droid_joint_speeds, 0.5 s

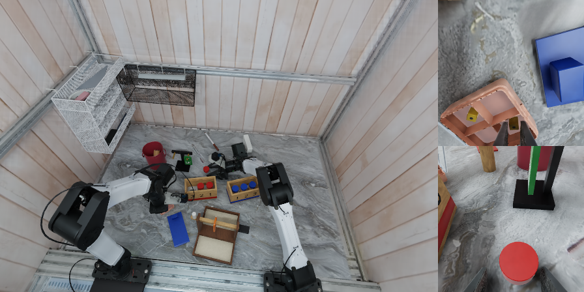R joints 23 149 104 -10 -61 -50, 450 42 12, -8 92 -39, 100 8 -3, 49. L joints -20 92 49 -46 0 58, 235 216 27, 1 0 -100, -98 -21 -1, 13. Camera -106 -41 880, 64 4 -77, 9 -100 2

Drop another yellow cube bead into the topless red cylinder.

[-0.05, -0.03, 0.02, -0.16, -0.02, -0.10, 0.46, 0.00, 0.00, 0.00, 0.00, 0.00, 0.00, 0.87]
